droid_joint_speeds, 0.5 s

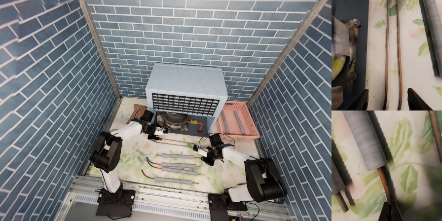R joints 11 86 36 -28 -17 -54, 238 -208 15, 12 32 -94, 92 -38 -1, 5. L joints -21 105 71 -32 31 72, 354 79 98, 13 -59 -79, -97 9 -23, 52. Camera -92 29 906, 64 3 -77, 4 -100 0

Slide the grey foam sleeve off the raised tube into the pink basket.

[0.00, -0.07, 0.32, -0.41, 0.01, 0.00, 1.00, 0.00, 0.00, 0.00, 0.00, 0.00, 0.00, 0.43]
